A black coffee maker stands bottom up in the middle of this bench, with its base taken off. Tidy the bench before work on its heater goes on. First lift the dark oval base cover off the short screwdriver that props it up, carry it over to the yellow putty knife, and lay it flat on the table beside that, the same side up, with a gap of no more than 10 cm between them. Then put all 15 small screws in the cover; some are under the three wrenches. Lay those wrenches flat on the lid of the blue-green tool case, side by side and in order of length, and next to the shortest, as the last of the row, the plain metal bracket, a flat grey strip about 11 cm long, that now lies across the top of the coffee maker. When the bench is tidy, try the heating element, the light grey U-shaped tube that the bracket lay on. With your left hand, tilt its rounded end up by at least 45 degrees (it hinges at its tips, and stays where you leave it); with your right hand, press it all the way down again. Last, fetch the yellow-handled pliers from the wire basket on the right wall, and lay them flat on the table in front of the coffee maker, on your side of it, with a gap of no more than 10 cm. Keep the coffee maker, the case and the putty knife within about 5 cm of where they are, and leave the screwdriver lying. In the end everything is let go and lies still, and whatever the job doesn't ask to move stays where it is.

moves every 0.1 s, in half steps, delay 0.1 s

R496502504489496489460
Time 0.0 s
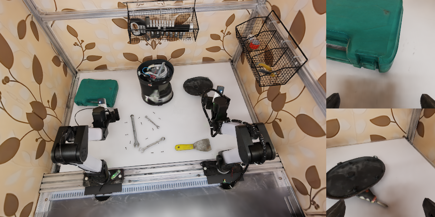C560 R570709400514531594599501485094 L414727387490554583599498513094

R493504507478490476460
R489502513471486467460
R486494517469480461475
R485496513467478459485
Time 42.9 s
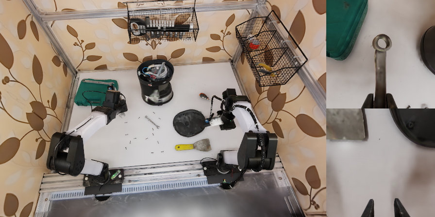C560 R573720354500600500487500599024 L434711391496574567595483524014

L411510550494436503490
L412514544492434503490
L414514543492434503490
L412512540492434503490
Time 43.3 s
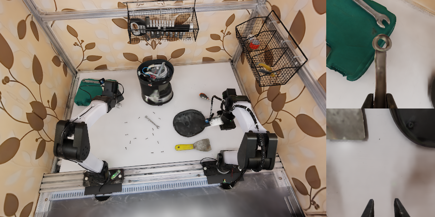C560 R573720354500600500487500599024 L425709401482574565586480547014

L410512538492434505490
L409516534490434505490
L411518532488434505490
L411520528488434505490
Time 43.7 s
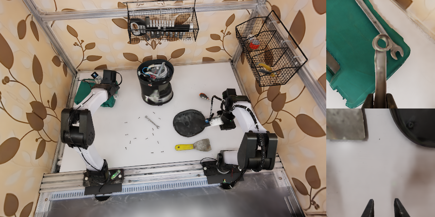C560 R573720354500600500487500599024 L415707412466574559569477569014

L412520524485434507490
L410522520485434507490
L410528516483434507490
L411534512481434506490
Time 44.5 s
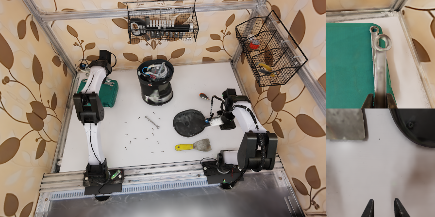C560 R573720354500600500487500599024 L396707433445574537522470593014

L467570463475484512490
L471564469479488512490
L472558471481490512490
L472564473481490512490
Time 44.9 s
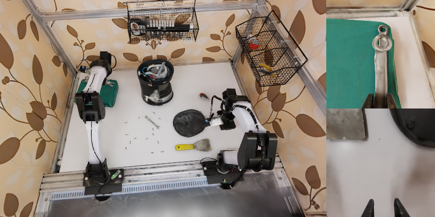C560 R573720354500600500487500599024 L394711433443576532517473595014

L472566473481492512490
L474566474481492512490
L474566474481492512490
L474558474481492512490
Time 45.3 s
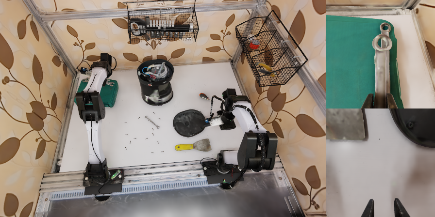C560 R573720354500600500487500599024 L394714433443576531517473595014

L474558474481492512490
L474560472481492512490
L474560472481492512490
L475558470479492512490
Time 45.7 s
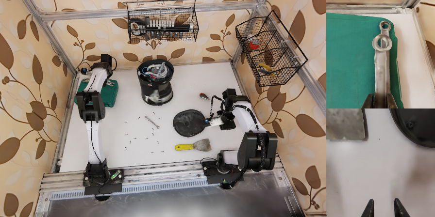C560 R573720354500600500487500599024 L393716433443576532517473595014

L475552470481492512490
L475548470481492512490
L475544470481492512490
L475542470481492512490
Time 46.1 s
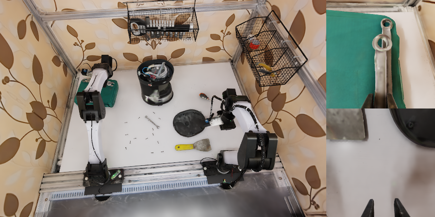C560 R573720354500600500487500599024 L393718434443576531516473595014

L475542470481492512490
L479538470481494510490
L486528475485496507490
L493512483492498503490
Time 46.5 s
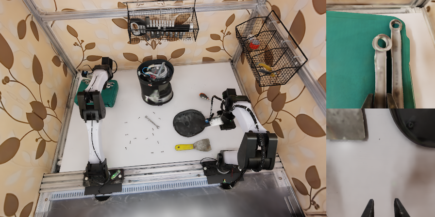C560 R573720354500600500487500599024 L391722431439575526515479597014

L499500492
L500496498
L502496500
L502496500
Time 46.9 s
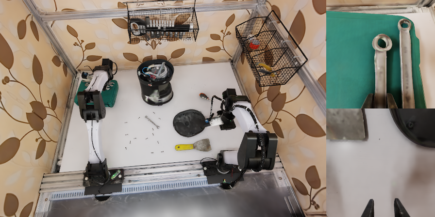C560 R573720354500600500487500599024 L390723430438575523514482597014

L502496500
L502496500
L502496500
L502496500
L502496500
L502496500
L502496500
L502496500500500500514
L502496500500500500512
L502496500500500500510
L502496500
L502496500
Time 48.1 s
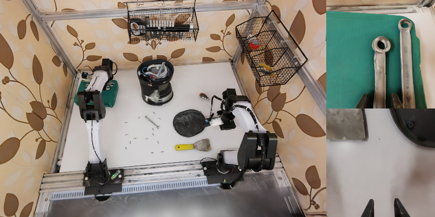C560 R573720354500600500487500599024 L390723430438575523514482597025

hold
L502468500
L500440500
L509416493500504500510
L515410487502506500510
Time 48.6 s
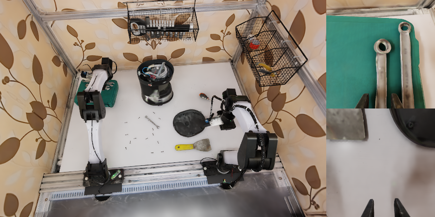C560 R573720354500600500487500599024 L390719429438575522514483597027

L534440461496510500506
L549458448494514497500
L562480439494516497500
L567494448498518498500
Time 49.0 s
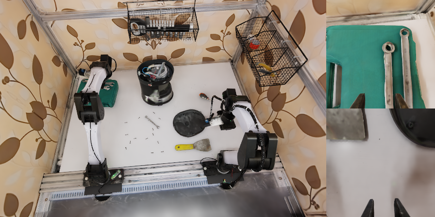C560 R573720354500600500487500599024 L394711422439576521517486598034

L564506453500518498500
L562508457502518496500
L562506459504516496500
L562502459504516496500
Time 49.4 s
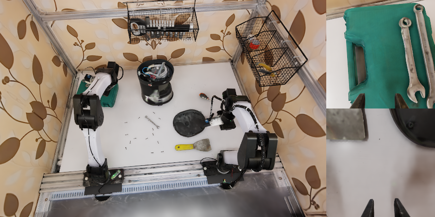C560 R573720354500600500487500599024 L403713410440577522525492596034

L564502459505516494500
L564506457505516494500
L564508455505514494500
L564510453505514494500
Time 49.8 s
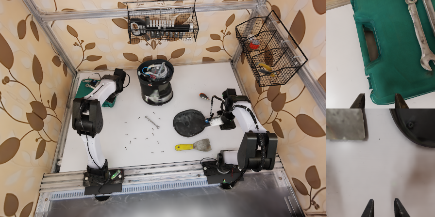C560 R573720354500600500487500599024 L413714401442578525534494594034

L564510453505514494500
L563510449503512494500
L563510449503512494500
L565512449503512494500
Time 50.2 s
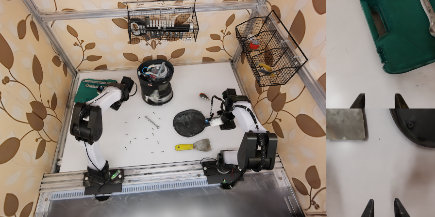C560 R573720354500600500487500599024 L422716391445578529542496591034

L568514454501512494500
L574516458500512496500
L579518469498510496500
L581520471498510496500
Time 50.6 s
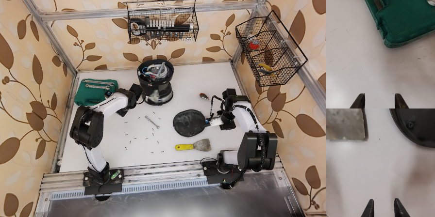C560 R573720354500600500487500599024 L435718383449579534550495586034

L579522475496510498500
L580528477494510499500
L582532481492510499500
L586530483492510499500
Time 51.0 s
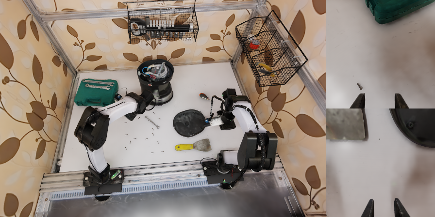C560 R573720354500600500487500599024 L448721379452579538557495582034

L586528483492510499500
L586528481492510499500
L584532477490510499500
L583534475490510501500
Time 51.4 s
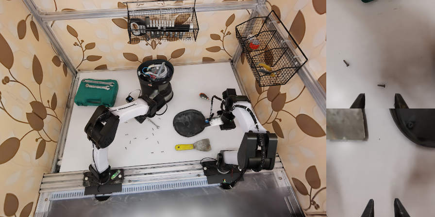C560 R573720354500600500487500599024 L462723377455579541563496577034

L578534477490510501500
L572534476490510501500
L562540479490508501500
L550542480490506501500
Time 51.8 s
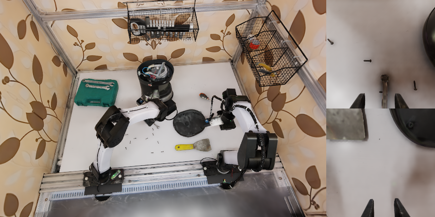C560 R573720354500600500487500599024 L474726374458580543568497573034

L533538485490502501500
L521540488490500501500
L517540491492500499500
L515542491492500499500
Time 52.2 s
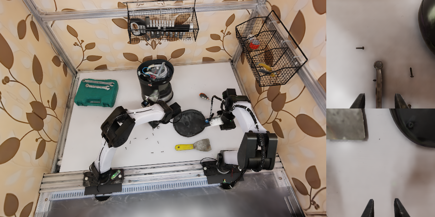C560 R573720354500600500487500599024 L477730373457580543569499572034

L515544491492500499500
L513544491492500499500
L511546493492500499500
L509540493492500499500
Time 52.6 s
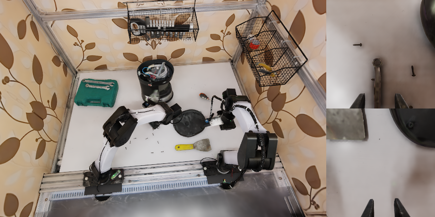C560 R573720354500600500487500599024 L478732374458580543570499572034

L507540491492500499500
L505542490492500501500
L503540488492500501500
L501538488492500501500
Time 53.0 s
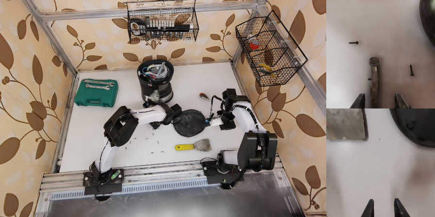C560 R573720354500600500487500599024 L479734374458580543570498572034

L501534488492500501500
L503530488492500501500
L503528488492500501500
L503528488492500501500
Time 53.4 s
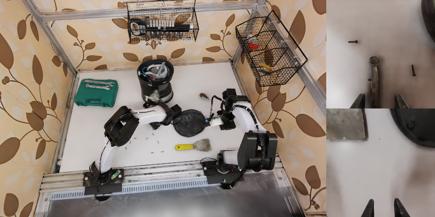C560 R573720354500600500487500599024 L479735374458580543570498572034

L503526490494500501500
L503516492
L500508496
hold
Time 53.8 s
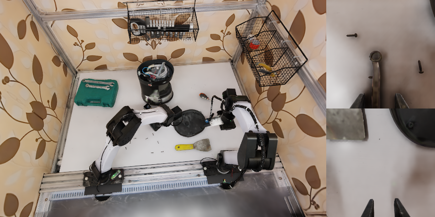C560 R573720354500600500487500599024 L479738373458581541570500572034

hold
L495502493498500500466
L491502489498500500466
L493502491498498498486
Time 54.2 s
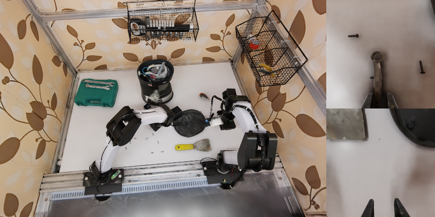C560 R573720354500600500487500599024 L479738372457580541570501572008

L497502494498498498493
L497490494498498498493
L497480494496500498493
L498460496
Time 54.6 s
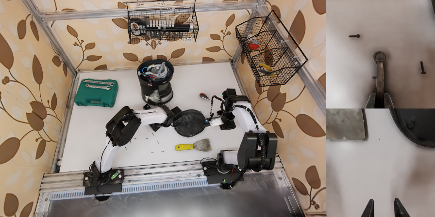C560 R573720354500600500487500599024 L479738372457580541569500572008

L500438496
L504412500
L507386509
L505398508
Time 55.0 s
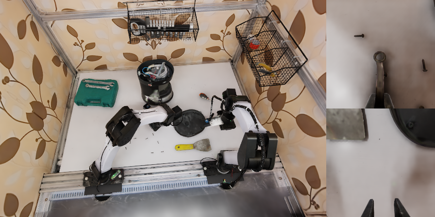C560 R573720354500600500487500599024 L479734371456581538569503572008

L498422504
L490450499
L490464501
L496466504
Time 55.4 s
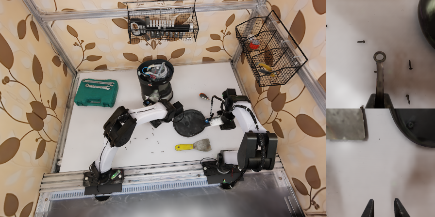C560 R573720354500600500487500599024 L480727372457582539569502572008

L497466506
L499466506
L501470506506500497493
L501480506
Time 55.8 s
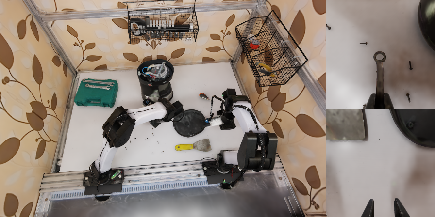C560 R573720354500600500487500599024 L480724372458582539569501572008

L498494504
L498502504
L498504502
L498504502
L498504502
L498504502
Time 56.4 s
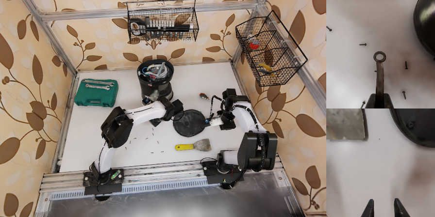C560 R573720354500600500487500599024 L480723372459582540569500572008

L498504502
L498504502
L500504500
L500506500
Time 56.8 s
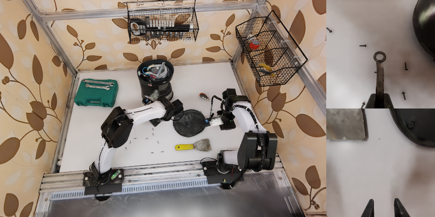C560 R573720354500600500487500599024 L480722372458581540569500572008

L472502504500496500493
L441496507500490500493
L419490509500486500493
L412476516504482496493
L418470519507484493493
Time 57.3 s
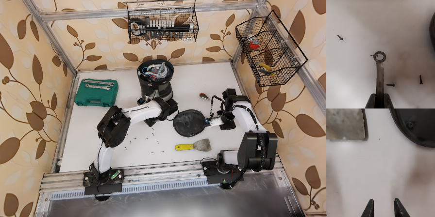C560 R573720354500600500487500599024 L468723373454581536564502577008

L420474515507486495493
L421480513505486494493
L419482513504486496493
L418482515504488496493
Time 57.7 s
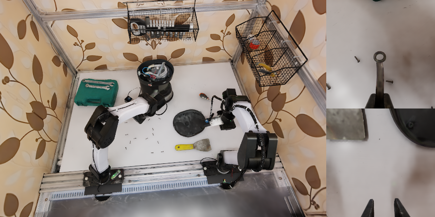C560 R573720354500600500487500599024 L454720375452581533556500583008

L418480515504488496493
L420480517506488497493
L422480521506488497493
L423480529506488497493
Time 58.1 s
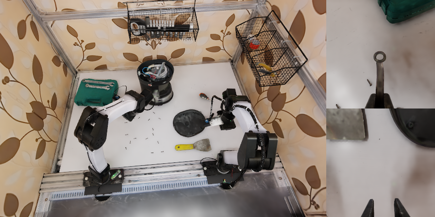C560 R573720354500600500487500599024 L440717377449581529548499587008

L425482536506488497493
L430482546506488497493
L435480554506488497493
L442478565506490497493
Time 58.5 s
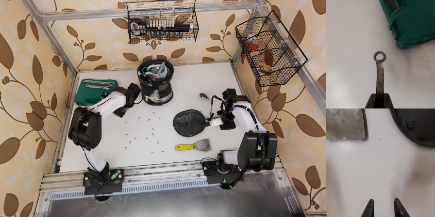C560 R573720354500600500487500599024 L428716381447581525541498591008

L449480576506490497493
L449490576504490498493
L449496574502488498493
L448494572502488498493
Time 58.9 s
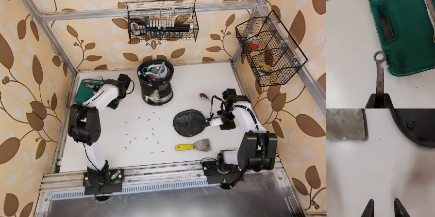C560 R573720354500600500487500599024 L418712391446580524533494594008

L446492569502488496493
L444494565500488496493
L444496563498488496493
L446498564498488496493
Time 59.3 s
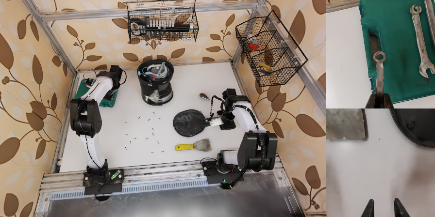C560 R573720354500600500487500599024 L408709403444580522525491596008

L448500564498488496493
L449506560498486496493
L447510560496486496493
L451530552496488496493
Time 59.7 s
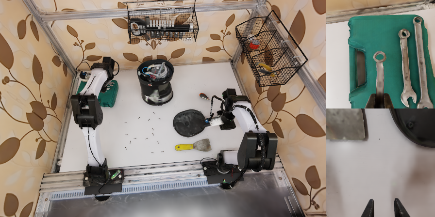C560 R573720354500600500487500599024 L397707415441579518516489598008

L458544542494490495493
L474546522494494495493
L486550517495498493493
L495548514
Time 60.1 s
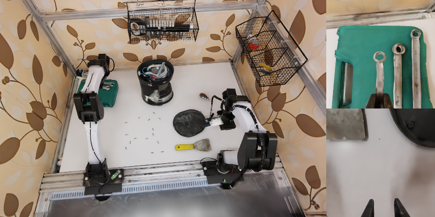C560 R573720354500600500487500599024 L391711420441579514511490599008

L497548516
L499544516
L501548514
L501548512
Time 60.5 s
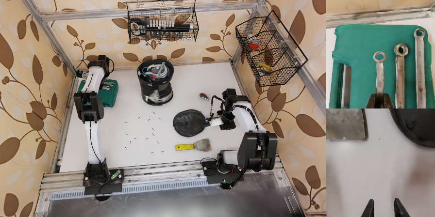C560 R573720354500600500487500599024 L390714421440579513511491599008

L501550512
L501550512
L501544512
L501544512
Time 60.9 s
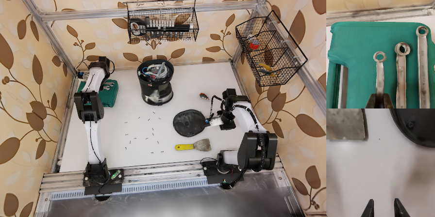C560 R573720354500600500487500599024 L389717421440579513511492599008

L503546512
L503544510
L503542508
L503536508
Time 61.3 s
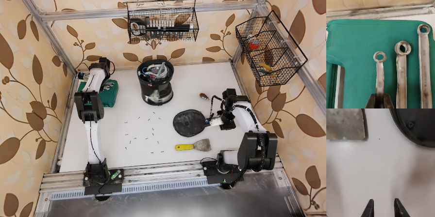C560 R573720354500600500487500599024 L389719421440579513511491599008

L503532508
L503532506
L503532506
L504528504
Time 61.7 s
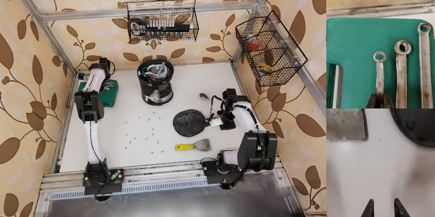C560 R573720354500600500487500599024 L389721422441580514511491599008

L502520504
L502508502
hold
hold
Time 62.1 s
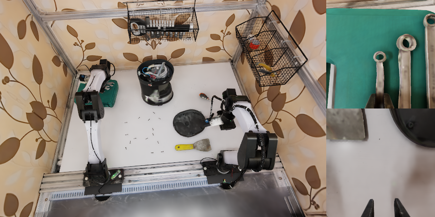C560 R573720354500600500487500599024 L390724422443581513511492599008

L500496500
L500494500
L500494500
L500494500
L500494500
L500496500
L500494500
L500494500
R471504508500502500500 L500496500502500502514
R444508515500504502500 L500496500502500502512
R424512523502512504500 L500466500502500502510
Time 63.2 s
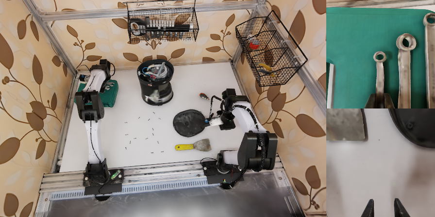C560 R572720354500600500486500599024 L390724422443581513511492599014

R419512531504522504500 L500438498
R416510537505530507500 L498416498500510500500
R412506540507532509500 L496412496498520498500
R410506542509534509500 L492430481494536497500
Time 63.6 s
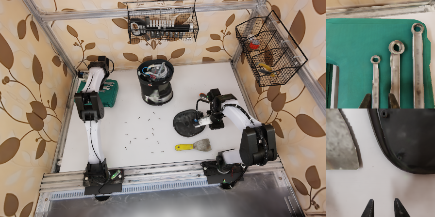C560 R559723356500600499490501600024 L390717424443581515513490599019

R408506542509534511500 L486428475495546493500
R408506540509534511500 L479432470501554494500
R408506542509534513500 L476434482507558495500
R406506542509532513500 L475450486510562499500
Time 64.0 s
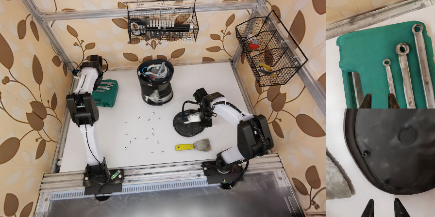C560 R545725360498600502504498600024 L385709415450584520534498594019

R404508542507532513500 L476460494512564499500
R402508542507532513500 L478464494514566501500
R400506541507532515500 L478458498516566503500
R402506540507530515500 L478454498519566508500
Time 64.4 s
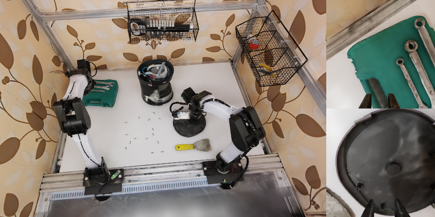C560 R534726364496600504515497599024 L381708409458586530556498583019

R402506540507530515500 L480450498521566510500
R400508537507530515500 L480450496523566512500
R400508537505530514500 L480450496525568514500
R398508537505530514500 L480450494527568516500
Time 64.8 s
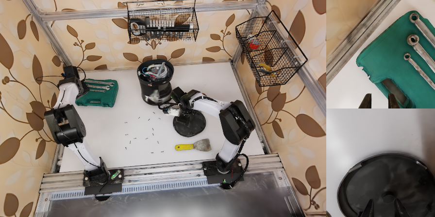C560 R519728369492599507529496596024 L375705402468584544578497562019

R398508537505528514500 L480450494528566519500
R401508535505528514500 L482448494530566521500
R402510536505526512500 L482446494532566523500
R407510534505526512500 L493450507528552519500
